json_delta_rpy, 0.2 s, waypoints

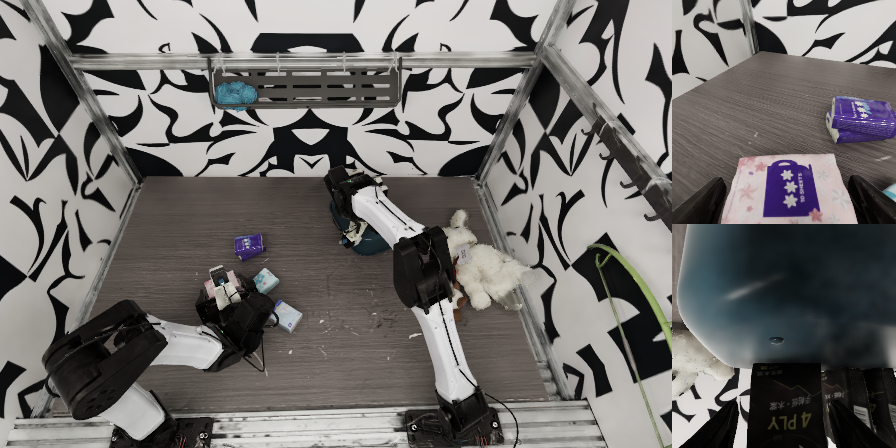R 510 -198 103, 43 -57 -70, 79 61 -1, 62. L 311 214 76, 85 45 -27, 45 -89 -4, 87. Camera -117 -31 879, 61 -4 -79, -4 -100 2

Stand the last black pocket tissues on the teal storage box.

{"right": {"position": {"x": -1.7, "y": 0.9, "z": 3.9}, "rotation": {"roll": 0.9, "pitch": -0.9, "yaw": -0.4}}, "left": {"position": {"x": 0.8, "y": -2.5, "z": 3.8}, "rotation": {"roll": -1.3, "pitch": -0.5, "yaw": 0.1}}}
